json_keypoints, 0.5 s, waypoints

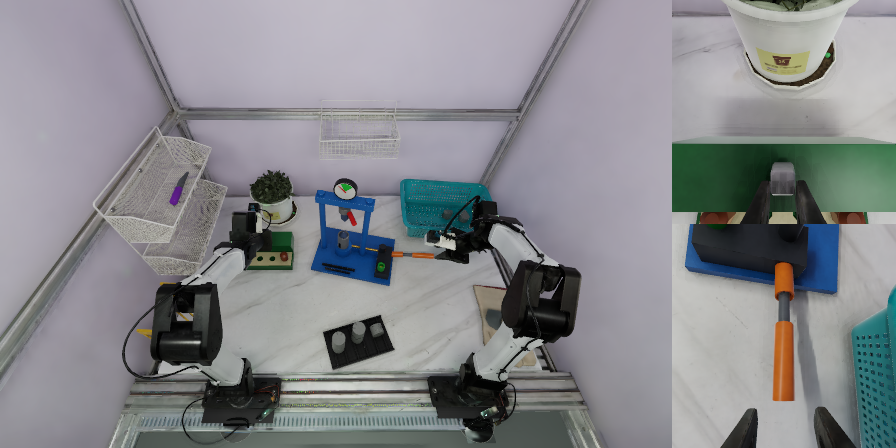R 380 -287 115, 30 44 -85, 96 -16 25, 38. L 438 300 124, 72 0 -69, 0 -100 0, 16. Camera -117 57 869, 63 -1 -77, -1 -100 0
{"right": {"points": [344.8, -339.9, 216.6, 352.4, -282.5, 107.5, 408.2, -291.6, 122.3]}, "left": {"points": [351.0, 300.1, 206.6, 437.6, 281.8, 123.7, 437.7, 317.8, 123.6]}}

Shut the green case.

{"right": {"points": [344.5, -339.8, 216.5, 351.9, -283.0, 107.1, 408.1, -292.2, 122.0]}, "left": {"points": [313.2, 298.8, 197.4, 405.9, 281.4, 121.3, 406.0, 316.1, 121.3]}}
